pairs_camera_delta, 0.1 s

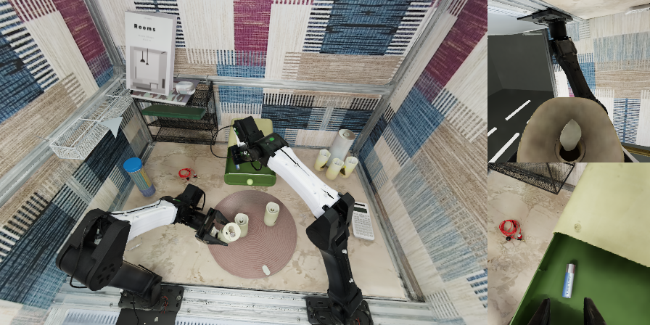R -15 -33 780, -29 2 96, 93 -22 29, 30. L -51 234 664, 92 35 -19, 39 -77 51, 52. Camera 817, 1 -66 -75

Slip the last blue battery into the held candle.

R: position x=-5 y=+26 z=+29 rotation rx=-8.8 ry=-0.5 rz=-0.2 grip=+1 | L: position x=+0 y=+0 z=+0 rotation rx=+0.1 ry=-0.1 rz=+0.1 grip=-41
